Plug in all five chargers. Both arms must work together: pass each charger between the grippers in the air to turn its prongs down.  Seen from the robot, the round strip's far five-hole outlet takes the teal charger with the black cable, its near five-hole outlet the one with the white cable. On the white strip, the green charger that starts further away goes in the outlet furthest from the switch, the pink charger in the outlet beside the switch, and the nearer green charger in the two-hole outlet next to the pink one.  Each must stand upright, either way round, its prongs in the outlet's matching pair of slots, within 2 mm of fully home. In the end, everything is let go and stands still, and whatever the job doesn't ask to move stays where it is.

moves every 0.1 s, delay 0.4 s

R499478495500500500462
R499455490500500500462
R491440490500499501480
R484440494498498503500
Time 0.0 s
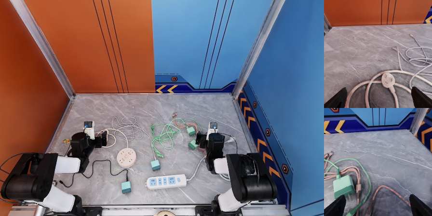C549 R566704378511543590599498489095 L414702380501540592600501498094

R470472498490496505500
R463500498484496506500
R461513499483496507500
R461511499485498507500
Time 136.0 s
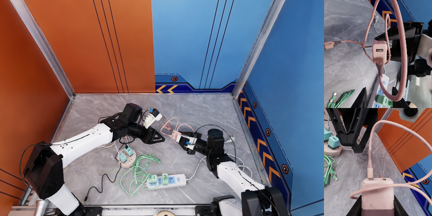C549 R521681359423527558535441573039 L504673352583555502541441431038

L500502499
L500502499
L500502500
L500502500
L508503503
L515504506498501502500
L519505507498501502500
L517506506498501503500
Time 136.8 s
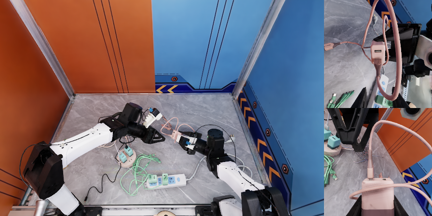C549 R521681359423527558535441573039 L504673352584555502540441430038

L512507504497500504500
L509506504498499504500
L507506504498499504500
L505508504498499504500
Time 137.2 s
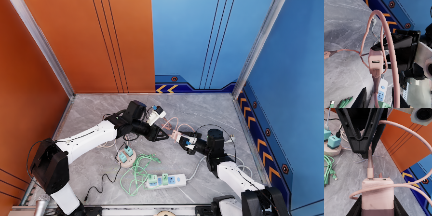C549 R521681359423527558535441573039 L509672354584554501539440430038

L506509505498499504500
L506509505498499504500
L504509503498499504500
L502508501499499504500
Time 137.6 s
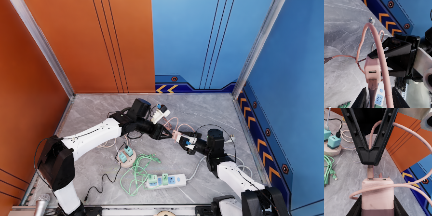C549 R521681359423527558535441573039 L513671356584555499538440430038

L499508500499498503500
L499508501499498503500
L499509501499498503500
L499509501500499503500
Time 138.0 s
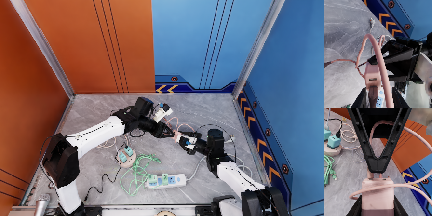C549 R521681359423527558535441573039 L515671357583555498539439431038

L499508501500499503500
L498508501
L498506501
L499503500
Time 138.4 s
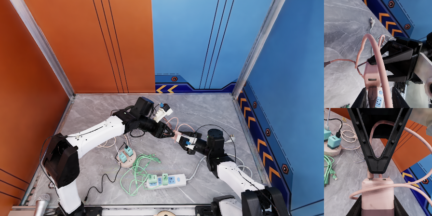C549 R521681359423527558535441573039 L515671357583555498539439431038

L499502500
hold
hold
hold
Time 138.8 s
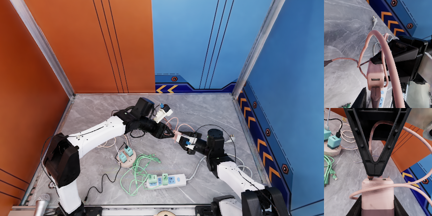C549 R521681359423527558535441573039 L514673357582557499541440432038

L499503499
L498504498
L498504498
L498504499
hold
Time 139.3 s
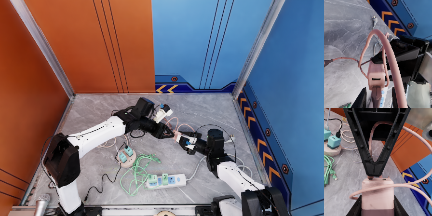C549 R521681359423527558535441573039 L514673357582557499541440431038

hold
hold
L499500500500500500468
L499500500500500500468
